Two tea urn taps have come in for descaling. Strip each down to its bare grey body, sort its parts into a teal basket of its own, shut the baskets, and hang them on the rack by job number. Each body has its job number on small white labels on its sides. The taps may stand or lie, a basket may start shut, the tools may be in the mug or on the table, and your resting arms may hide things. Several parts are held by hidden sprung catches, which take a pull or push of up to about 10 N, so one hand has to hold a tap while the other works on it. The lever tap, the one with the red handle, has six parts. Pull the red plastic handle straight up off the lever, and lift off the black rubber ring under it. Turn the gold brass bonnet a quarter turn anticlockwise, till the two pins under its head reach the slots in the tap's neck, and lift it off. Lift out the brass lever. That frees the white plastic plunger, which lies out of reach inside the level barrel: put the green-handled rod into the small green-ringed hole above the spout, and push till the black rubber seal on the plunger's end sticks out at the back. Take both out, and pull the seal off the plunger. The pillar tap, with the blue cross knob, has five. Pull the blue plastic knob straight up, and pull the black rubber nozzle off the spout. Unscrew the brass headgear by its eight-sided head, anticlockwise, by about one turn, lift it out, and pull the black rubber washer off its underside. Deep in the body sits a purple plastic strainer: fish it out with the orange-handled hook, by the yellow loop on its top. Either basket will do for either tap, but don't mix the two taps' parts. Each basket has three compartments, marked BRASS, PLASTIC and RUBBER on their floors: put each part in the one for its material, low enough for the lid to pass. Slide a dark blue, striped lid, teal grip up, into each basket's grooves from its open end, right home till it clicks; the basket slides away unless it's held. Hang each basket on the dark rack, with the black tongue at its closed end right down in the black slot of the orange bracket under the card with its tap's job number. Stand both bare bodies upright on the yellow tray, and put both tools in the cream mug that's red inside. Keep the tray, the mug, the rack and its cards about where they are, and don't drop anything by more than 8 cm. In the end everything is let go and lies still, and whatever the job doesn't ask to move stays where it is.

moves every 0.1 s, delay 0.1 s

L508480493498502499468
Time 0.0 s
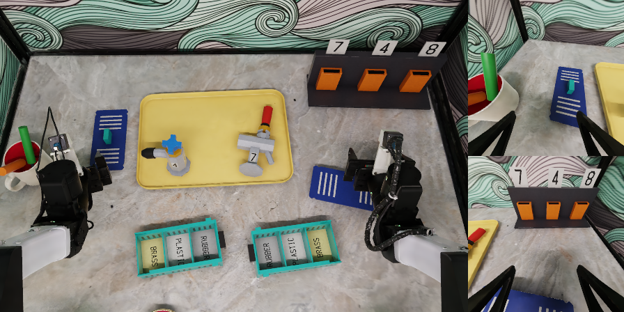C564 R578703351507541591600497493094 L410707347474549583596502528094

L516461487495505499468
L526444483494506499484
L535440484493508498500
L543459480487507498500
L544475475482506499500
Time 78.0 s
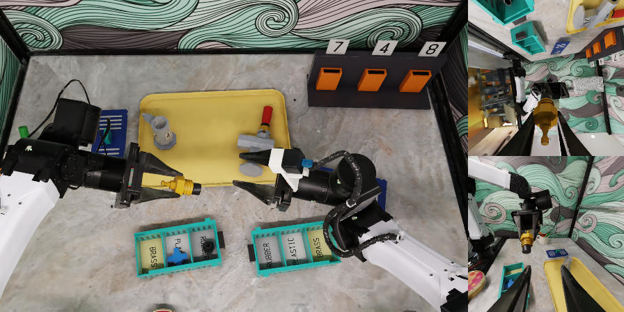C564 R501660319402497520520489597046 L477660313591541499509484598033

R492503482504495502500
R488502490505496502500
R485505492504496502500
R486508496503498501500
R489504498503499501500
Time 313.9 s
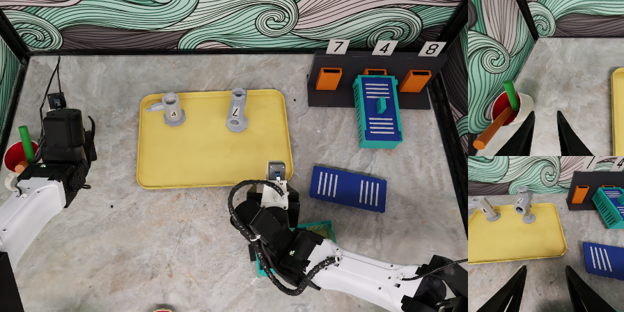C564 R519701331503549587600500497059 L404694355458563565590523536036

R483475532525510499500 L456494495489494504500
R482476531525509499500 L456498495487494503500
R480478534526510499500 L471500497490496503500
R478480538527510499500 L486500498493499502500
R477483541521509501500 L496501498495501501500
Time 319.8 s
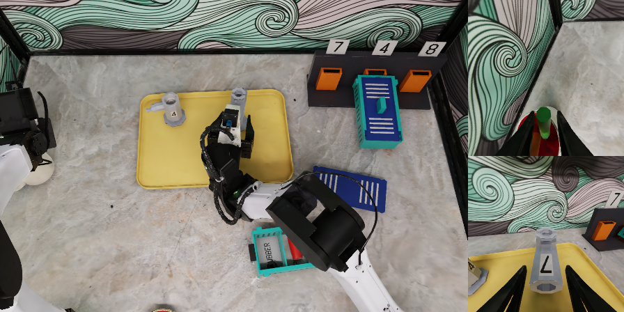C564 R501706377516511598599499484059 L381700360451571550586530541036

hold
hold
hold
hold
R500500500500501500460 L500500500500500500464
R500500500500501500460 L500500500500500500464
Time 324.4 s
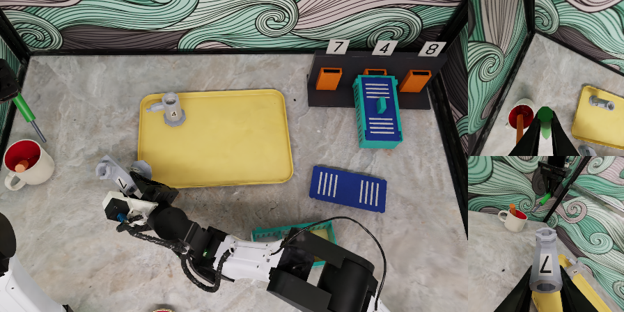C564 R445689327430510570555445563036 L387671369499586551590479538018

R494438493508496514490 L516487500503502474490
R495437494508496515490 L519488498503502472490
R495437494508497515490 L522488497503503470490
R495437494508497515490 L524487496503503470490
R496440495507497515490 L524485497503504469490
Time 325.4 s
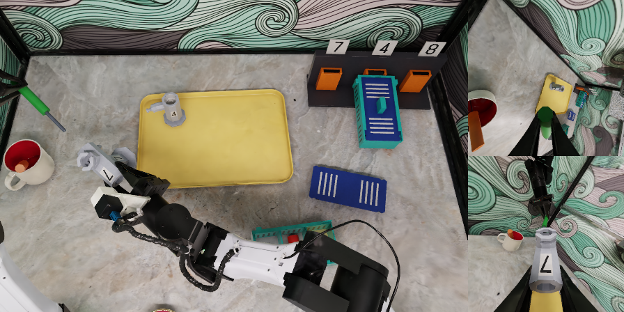C564 R443671325426496567559447561036 L395666367548568555562429533018

R500508501 L522492489501503474490
R500508501 L520490490502503481490
R500508501 L518487490503502487490
R500508501 L515481491505502491490
R500508501 L514477490506501493490
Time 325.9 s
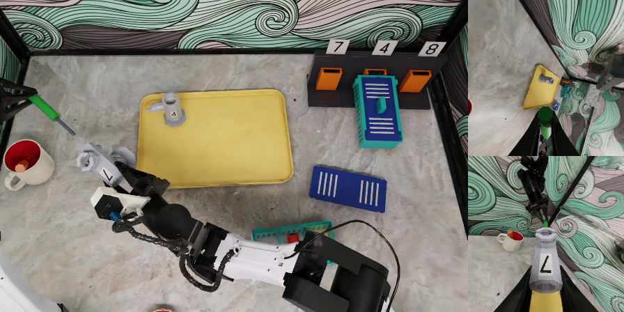C564 R443671325426495567559447561036 L399670364563557552545418536018

R500508501 L514474489507501495490
R500508501 L513475490506501495490
R500508501 L511476493506501495490
R500507501 L509478495505501496490
R500508501 L509481495505501496490
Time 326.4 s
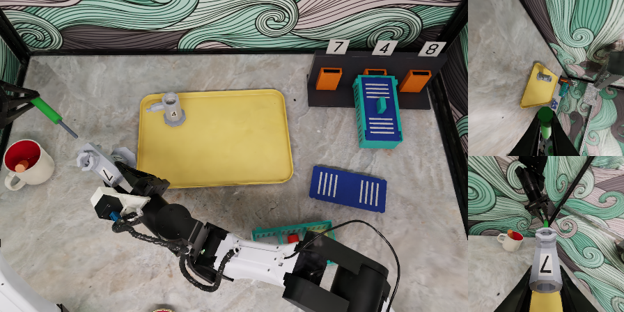C564 R443671325426496567559447561036 L401668362564556553544417534018

R500507501 L509481495505501496490
R500505500 L509480495505501496490
R501502500 L507481496504501496490
L505487498503501497490
L502495499
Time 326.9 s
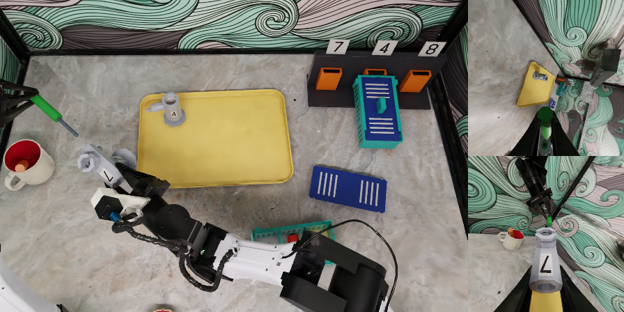C564 R442673325426497567558447561036 L403664361566552554542415531018

hold
hold
hold
hold
hold
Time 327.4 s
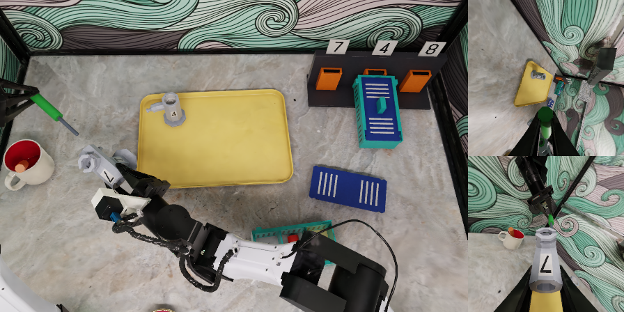C564 R443673325426497567558447561036 L404663361567551554540414531018

hold
L499501502
L499502501
L499502501
L499502501
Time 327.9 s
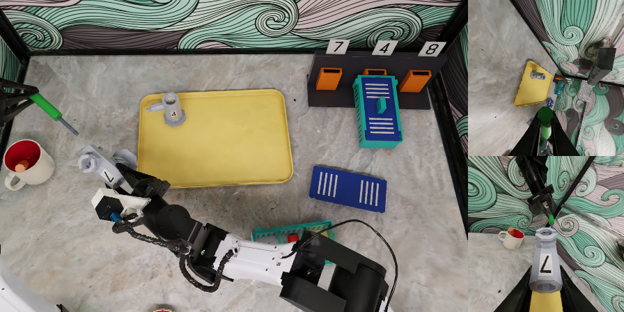C564 R443673325426497567558447561036 L404663361567551554540414530018

L499502501
L499503501
L499503501
L499503501
L499503501
L499503501
L499503501
L499502501
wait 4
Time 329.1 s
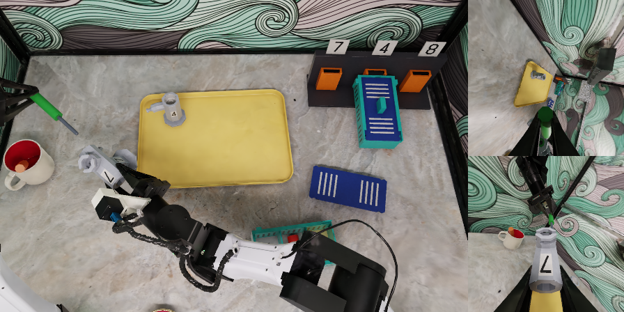C564 R443673325426497567558447561036 L403663361567551554540414530018

L501503496
L501505492501499500490
L502508488
L503505485
L503494489504499501490
L504490490506499502490
L505491490505499501490
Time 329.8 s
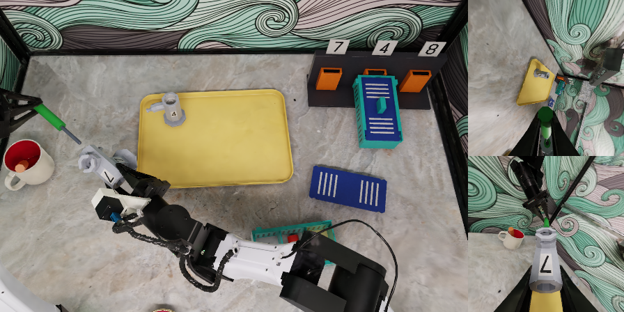C564 R443673325426497567558447561036 L404669358567551554539414533018

L505494489504499500490
L506494490503500500490
L507494490503500499490
L509492491
L508491492503500499490
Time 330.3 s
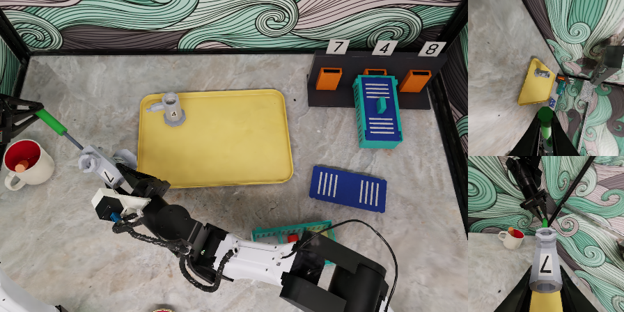C564 R443673325426497567558447561036 L404670356566551555539414532018

L506490494503500500490
L506490495
L506491495
L506492495
L506492495
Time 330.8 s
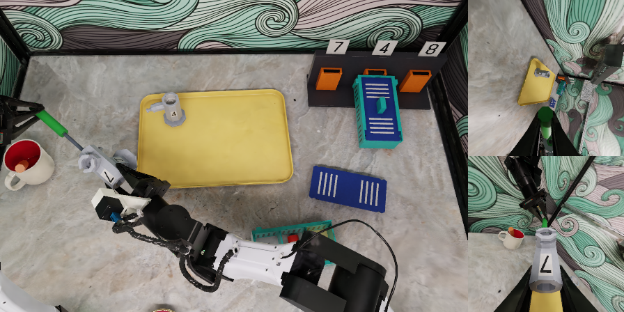C564 R443673325426497567558447561036 L405669355566550556540414531018

L505492496
L503494498
L501498499
hold
hold
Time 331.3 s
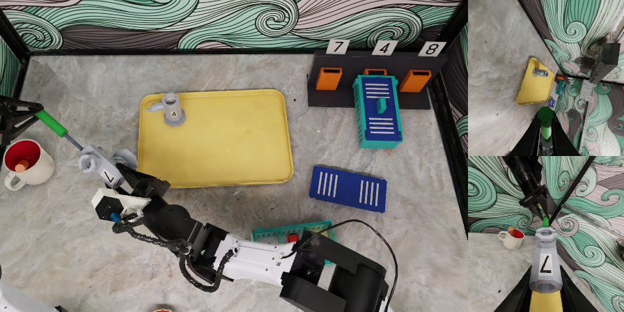C564 R443673325426497567558447561036 L406667354566550557540413530018

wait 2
L502499500
L503497500500501502490
L502498500
L501498500
L501497500
L501497500
L501498500
L501497501
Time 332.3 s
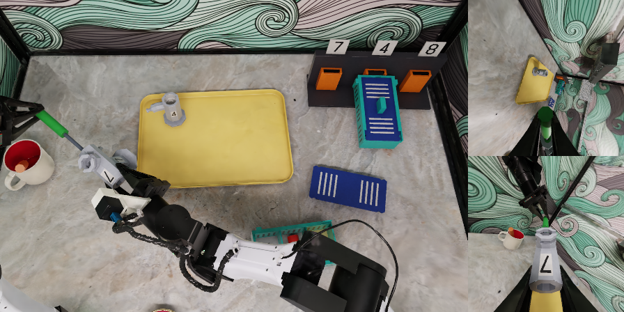C564 R443673325426497567558447561036 L406667354566549557539413530018

L500497501
L499498501
hold
hold
hold
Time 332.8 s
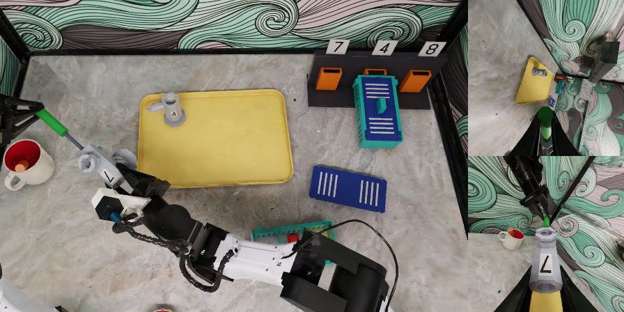C564 R443673325426497567558447561036 L406666354566550556541413529018

hold
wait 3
L502499499
L504499497
L505499495
L507501494
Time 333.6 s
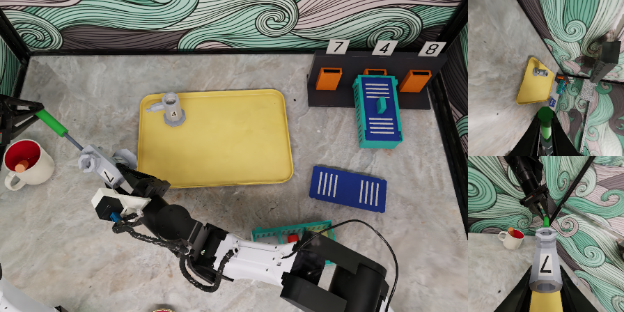C564 R443673325426497567558447561036 L406666354565550557542414529018

L509505493
L511509493
L513510491496500498490
R500497500 L516511489494501496490
R499495500 L519511487491501494490
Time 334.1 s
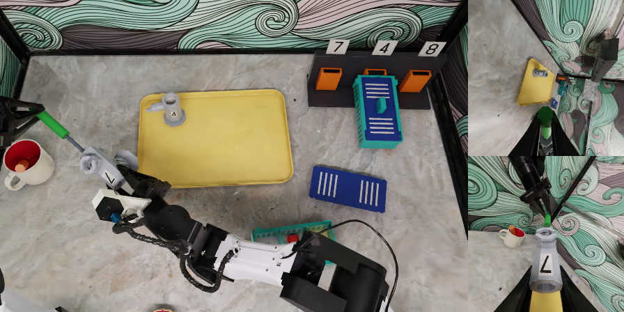C564 R443675325426499567557446562036 L407665353563551559545414525018

R499494501 L522513484489502492490
R499493501 L527514480488502491490
R499492501501500503490 L532514476488503490490
R500490502501500504490 L536514474487503489490
R499488502502500504490 L539514473486504487490
